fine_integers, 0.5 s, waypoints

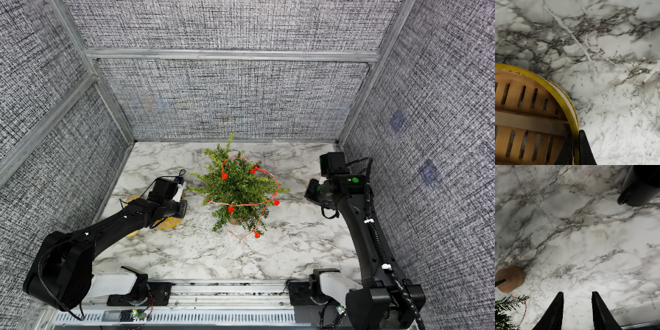R 257 -291 213, 42 3 -91, -36 -91 -20, 27. L 301 207 68, 52 -14 -84, -23 -97 2, 6. Camera -138 -51 860, 64 -1 -77, -1 -100 1
25654,-29099,21315,-28890,6068,-6302,2727,30116,20714,6792,29176,-3233,8519,650

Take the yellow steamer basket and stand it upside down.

29893,-34303,20219,-29727,5286,-5909,2784,30443,20919,6543,29346,-3200,8632,0
